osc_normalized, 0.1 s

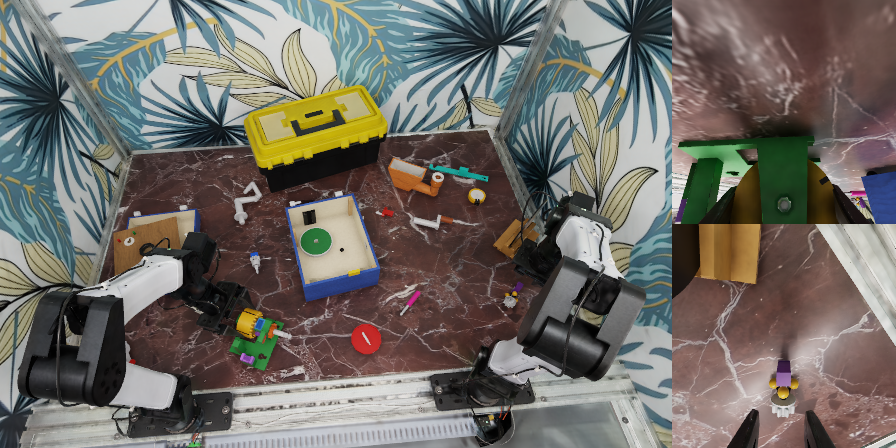R 208 -446 81, 8 -4 -100, -65 -76 -2, 32. L 174 183 42, -16 -49 -86, 92 -39 5, 60. Camera -139 -7 882, 55 -3 -84, -8 -100 -1

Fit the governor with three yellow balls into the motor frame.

[0.003, -0.003, -0.046, -0.004, 0.005, -0.006, 0.33, 0.000, 0.000, 0.000, 0.000, 0.000, 0.000, 0.61]
